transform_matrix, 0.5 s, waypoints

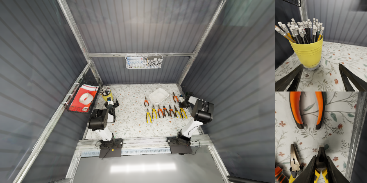R 341 -456 25, 21 -9 -97, -3 -100 9, 24. L 401 344 117, 96 21 -16, 22 -97 4, 89. Camera -119 76 884, 64 -2 -77, -4 -100 0
right matrix: 0.978 -0.029 0.207 0.341 -0.010 -0.996 -0.092 -0.456 0.209 0.088 -0.974 0.025; gripper: 0.024
left matrix: 0.145 0.223 0.964 0.401 0.069 -0.974 0.215 0.344 0.987 0.035 -0.156 0.117; gripper: 0.089

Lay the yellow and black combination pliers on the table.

right matrix: 0.977 -0.010 0.215 0.341 0.003 -0.998 -0.061 -0.453 0.215 0.061 -0.975 0.017; gripper: 0.000
left matrix: 0.144 0.222 0.964 0.401 0.069 -0.974 0.214 0.344 0.987 0.036 -0.156 0.117
